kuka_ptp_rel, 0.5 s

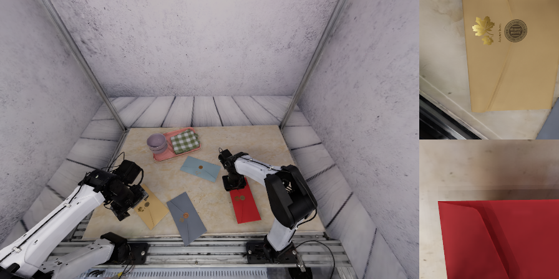R joints 28 102 64 -54 1 18, 265 -174 47, -2 -5 -100, 15 -99 5, 40. L joints -19 63 52 -77 1 -67, 151 252 139, 2 -2 -100, 75 -66 3, 72. Camera -61 -59 802, 66 0 -75, 0 -100 -1

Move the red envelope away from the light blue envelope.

R: PTP_REL {A1 -11.56, A2 0.64, A3 0.72, A4 0.17, A5 0.02, A6 -7.61}
R: GRIP(35.4)
L: GRIP(72.8)
